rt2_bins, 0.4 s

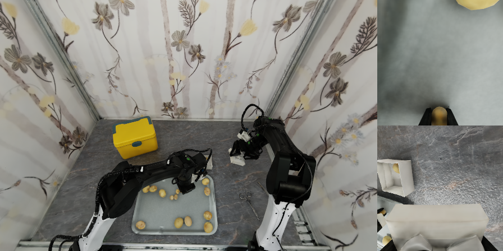R 391 -296 116, 2 43 -90, 0 -90 -43, 72. L 264 -32 17, -2 2 -100, -89 -47 1, 15. Camera -44 -50 803, 68 0 -73, 1 -100 1

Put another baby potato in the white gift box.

0 128 128 128 128 128 128 69 129 127 129 128 128 128 227
